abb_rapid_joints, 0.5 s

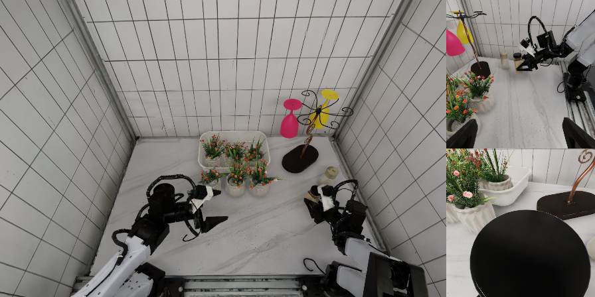R joints -18 64 8 30 -39 -13, 293 -290 100, 85 39 -36, 39 -92 -5, 40. L joints -24 48 32 1 49 11, 192 72 260, 24 -95 -19, -97 -25 0, 85. Camera -129 53 905, 66 1 -75, 0 -100 -2
T_ROB_R: MoveAbsJ [-17.9,64.4,8.0,30.0,-39.0,-13.4], vmax, fine, tool0;
T_ROB_R: g_MoveTo 40.3;
T_ROB_L: MoveAbsJ [-24.4,47.7,31.5,0.7,48.5,11.4], vmax, fine, tool0;
T_ROB_L: g_MoveTo 85.4;

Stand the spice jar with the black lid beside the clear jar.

T_ROB_R: MoveAbsJ [-22.8,81.8,7.3,54.4,-26.7,-8.1], vmax, fine, tool0;
T_ROB_R: g_MoveTo 0.0;
T_ROB_L: g_MoveTo 86.3;
